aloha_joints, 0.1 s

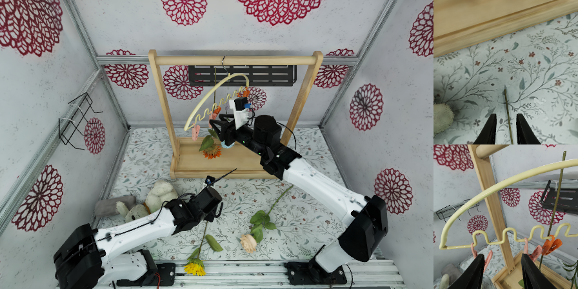R joints 39 93 84 6 -10 12, 384 49 411, 66 75 -2, 74 -65 -19, 44. L joints -55 71 43 -29 -20 -28, 222 87 122, 58 -22 -78, -36 -93 0, 24. Camera -122 59 891, 64 -1 -77, -1 -100 0
[-0.957, 1.245, 0.750, -0.506, -0.352, -0.493, 0.26, 0.678, 1.623, 1.472, 0.104, -0.175, 0.208, 0.47]

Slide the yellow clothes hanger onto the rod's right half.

[-1.092, 1.384, 0.855, -0.778, -0.485, -0.711, 0.25, 0.677, 1.628, 1.472, 0.106, -0.178, 0.210, 0.48]
